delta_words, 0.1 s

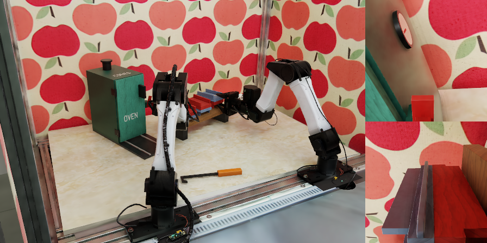R 165 517 1459, -69 0 73, 0 100 0, 45. L -128 482 1308, -70 0 71, 68 33 66, 10. Camera 632, 0 40 92, 100 0 0

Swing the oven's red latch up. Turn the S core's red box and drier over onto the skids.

R down 4 away 1 tipaway 0 open 1 L right 1 down 3 near 2 tipnear 1 close 10
